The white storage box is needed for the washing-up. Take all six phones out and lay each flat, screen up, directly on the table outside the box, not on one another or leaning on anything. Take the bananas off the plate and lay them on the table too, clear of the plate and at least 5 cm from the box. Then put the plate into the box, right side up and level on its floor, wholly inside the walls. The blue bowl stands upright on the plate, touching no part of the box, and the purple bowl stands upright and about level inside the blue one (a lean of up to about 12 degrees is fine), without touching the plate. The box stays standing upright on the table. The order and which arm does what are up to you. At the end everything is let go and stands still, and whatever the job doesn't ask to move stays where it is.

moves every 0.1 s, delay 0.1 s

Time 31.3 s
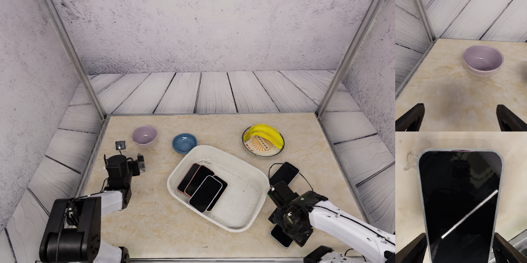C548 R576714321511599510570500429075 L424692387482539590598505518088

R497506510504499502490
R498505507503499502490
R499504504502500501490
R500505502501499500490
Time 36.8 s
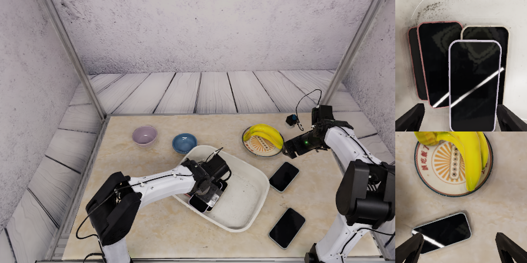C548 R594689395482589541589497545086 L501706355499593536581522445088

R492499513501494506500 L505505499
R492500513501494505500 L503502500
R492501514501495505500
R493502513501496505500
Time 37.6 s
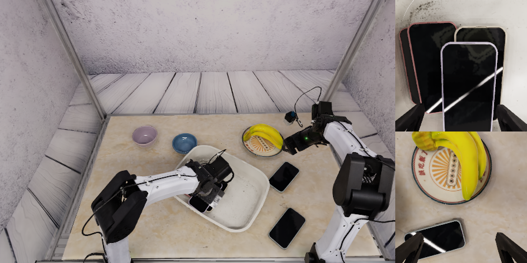C548 R595690399480589540587497549086 L503707356500593536581521446088

R492499506501497505500 L497501497
R492499506501498506500 L498501498
R492499506501498506500
R493500505501498505500
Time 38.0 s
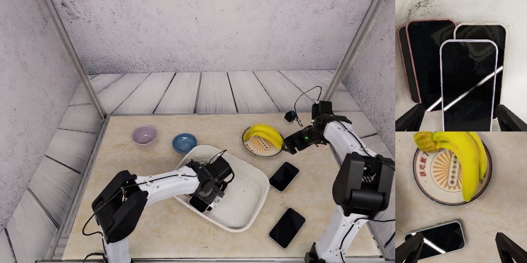C548 R594690400477589540586499550086 L502707355498594535581522446088

R495500503501499503500
R497499502
R499499502
R500499502
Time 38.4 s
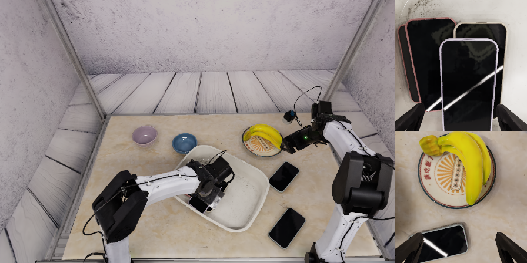C548 R593690400474588540586502551086 L502707355498594535581522446088

R501499502
hold
hold
hold
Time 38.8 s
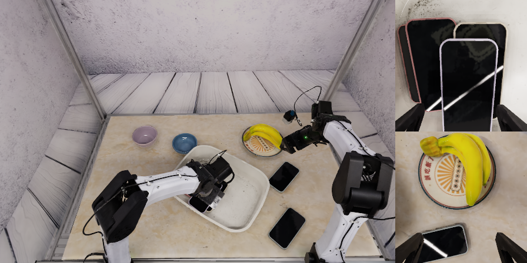C548 R593690401474588541586501552086 L502707355498594535581522446088

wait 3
L503504502
L506507502
L506507502
L505507502
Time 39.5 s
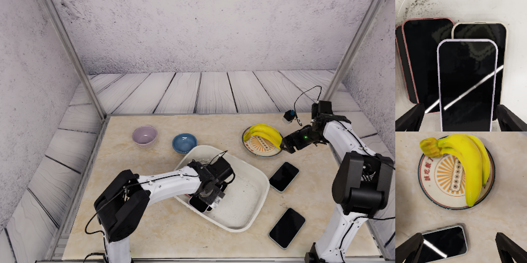C548 R593690401474587541586501552086 L503709355497594534581522445088

L503506503
L502507503
L501509502
L499512501
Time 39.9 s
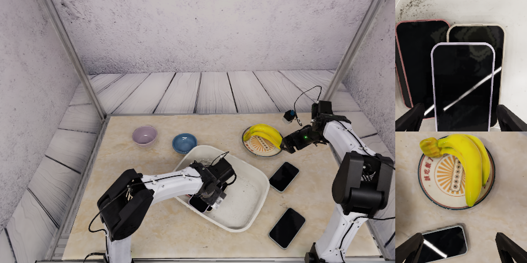C548 R593690401474587541586501552086 L504710356499594535581521445088

L498512499
L496510498
L496508498
L496506498
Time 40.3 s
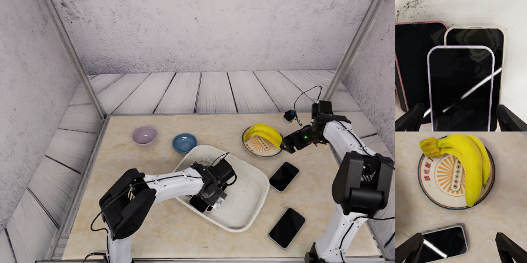C548 R593690401474588541586501551086 L505711356499594535581521445088

L495506498
L495507497
L496505498
L498503499
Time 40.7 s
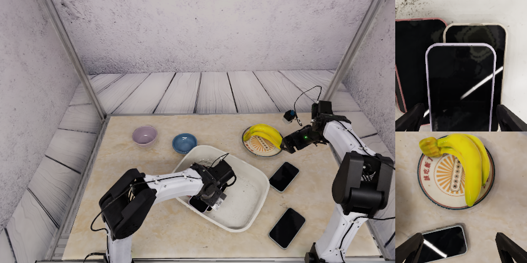C548 R593690401474588541586501551086 L504713355498594535581521445088

hold
hold
hold
hold
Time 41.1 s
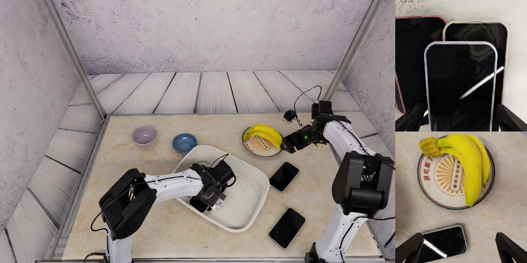C548 R593690401474588541586501551086 L504713355499594535581521445088

L499500500500500500473
L499500500500500500473
L499500500500500500485
L499500500500500500486
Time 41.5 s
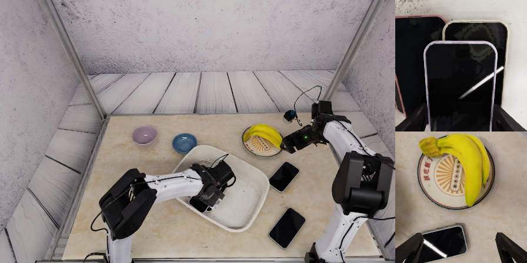C548 R593690401474588541586501551086 L504713355499594535581521445075

L499500500500500500486
hold
L500489502501500499490
L502479503
L502466505502500498490
L503452507502500497490
L503441512503500495490
L500434514504500494490
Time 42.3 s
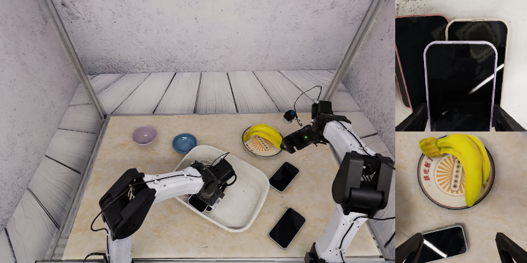C548 R593690401474588541586501551086 L504708356497594533581522445075

L490435513503500493490
L482440509502500493490
L472451502501501493490
L468458497501501493490
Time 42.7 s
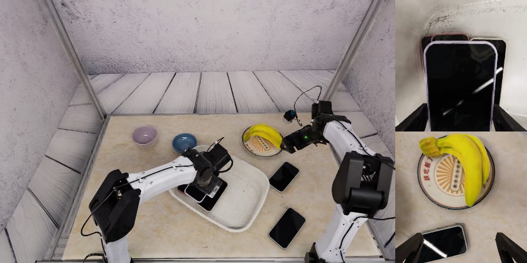C548 R593690401474588541586501551086 L499694360499594535583520448075

L465466491501502493490
L464475485500502493490
L465482482500502493490
L466484481501502493490
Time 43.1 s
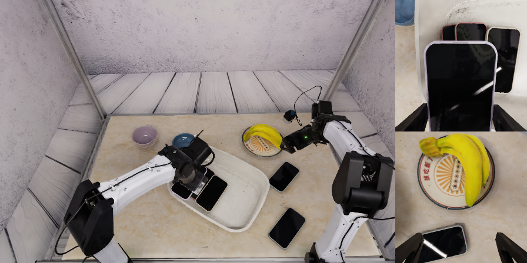C548 R593690401474588541586501551086 L485689356502594534585516450075

L468486481502503492490
L469486482503503492490
L469488483503503491490
L470489485504503491490
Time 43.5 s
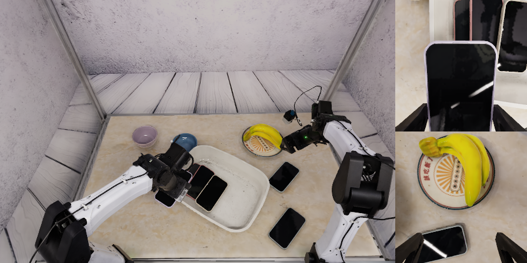C548 R593690401474588541586501551086 L472689349505594533586513451075

L470492486504503492490
L471494487504504492490
L472496488504504493490
L472499488504505493490
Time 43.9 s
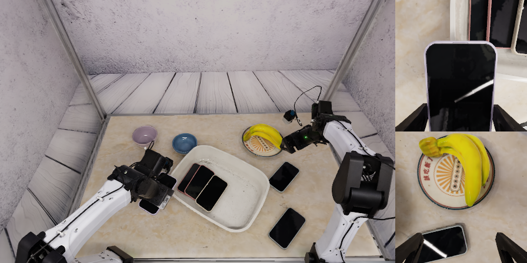C548 R593690401474588541586501551086 L457691343507594534589509455075

L475503490504505494490
L476508491503506494490
L484515495503507494490
L491520500504507494490
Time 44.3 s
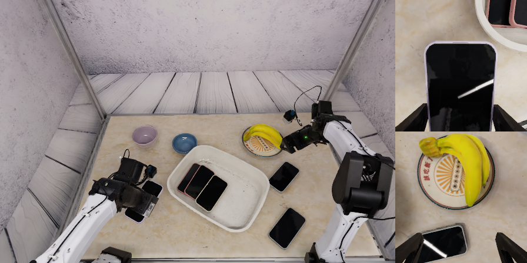C548 R593690401475588541586501551086 L446697338508595531590507457075

L501523506505508494490
L506522512506507494490
L509518517507506494490
L510515519507504494490
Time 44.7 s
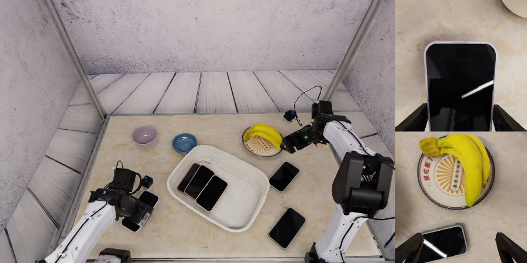C548 R593690401475588541586501551086 L444709335510596526589503454075

L510510519507503495490
L510507518506503495490
L510502517506503495490
L509501515505502495490
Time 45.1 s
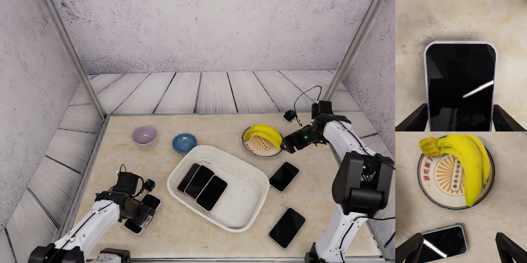C548 R593690401475588541586501551086 L445716337510596525588503453075

L509500513505502495490
L509498512505502495490
L508498508503503495490
L508497506502502496490
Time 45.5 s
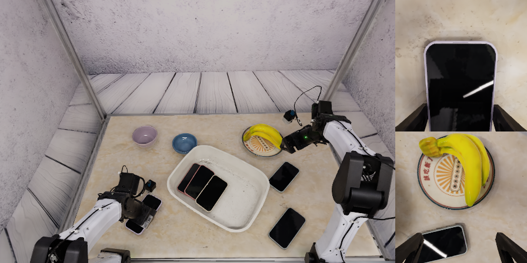C548 R593690401475588541586501551086 L445718338510596525588503453075

L508498504501502496490
L508499502500502496490
L507498503501502496490
L507497504501502496490
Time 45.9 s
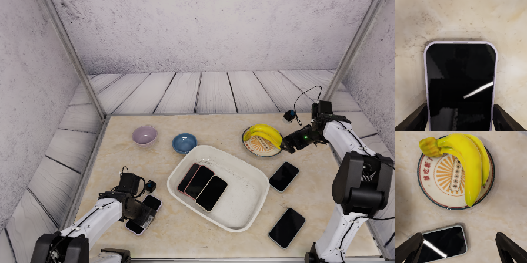C548 R593690401475588541586501551086 L445719337510597523588502453075

L507497504501502496490
L507497504501502496490
L507497503501502496490
L507497504501502496490
L507497504501502496490
L507497504501502496490
L507497503501502496514
L507497503501502496514
L507497504501502496511
L506496504502502496500
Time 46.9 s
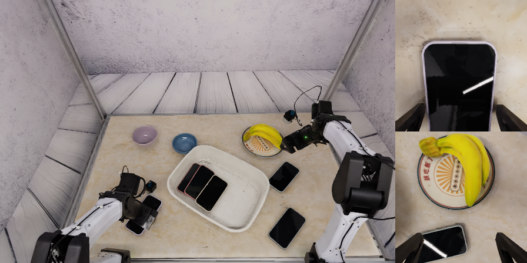C548 R593690401475588541586501551086 L446719337512597523588500453087

L504496504502501497500
L503496503
L502487502
L501477502
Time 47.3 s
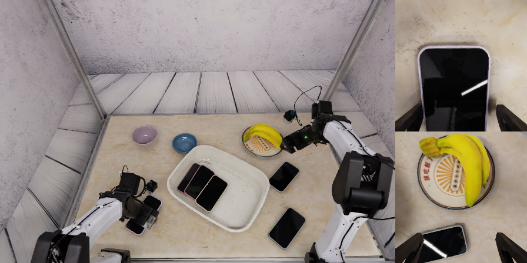C548 R593690401475588541586501551086 L446719337514596523588499452087

L506464504502500500500
L510458503502500501500
L516461500500500502500
L518465497498499504500
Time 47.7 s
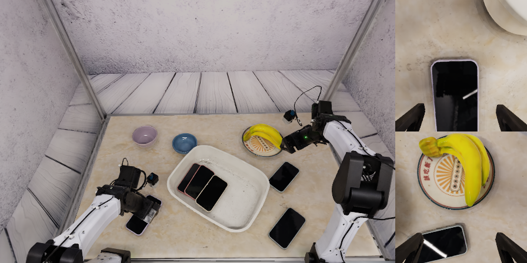C548 R593690401475588541586501551086 L451706341517594528586500448087

L519470497498497505500
L520471499498496506500
L521475502499494507500
L521477504499494508500
